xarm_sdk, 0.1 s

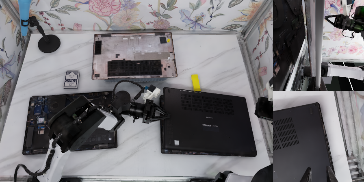R 257 -457 152, 22 -5 -97, -25 -97 -1, 21. L 258 -119 106, -19 -98 -1, 1 -1 100, 5. Camera 1 -5 862, 43 0 -90, 1 -100 0
right.set_servo_cartesian([256.8, -456.5, 151.8, -179.6, -13.0, -14.8])
right.set_gripper_position(186)
left.set_servo_cartesian([257.7, -119.4, 106.3, 90.5, 0.8, -10.9])
left.set_gripper_position(49)

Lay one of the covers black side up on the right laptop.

right.set_servo_cartesian([252.1, -412.0, 143.1, -180.5, -8.1, -9.1])
right.set_gripper_position(138)
left.set_servo_cartesian([257.8, -119.9, 97.7, 91.1, 1.2, -10.6])
left.set_gripper_position(23)
